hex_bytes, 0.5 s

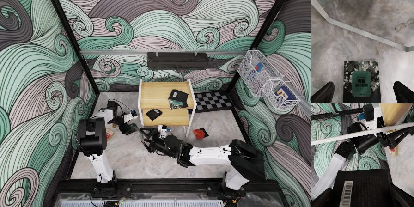R -65 668 345, -84 10 53, 1 99 -17, 87. L -172 837 507, 51 84 20, 38 -1 -92, 92. Camera 890, 0 76 64, 100 0 0

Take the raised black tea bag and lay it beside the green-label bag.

7BE7AD84B8C876E9571DB800800800800800800000
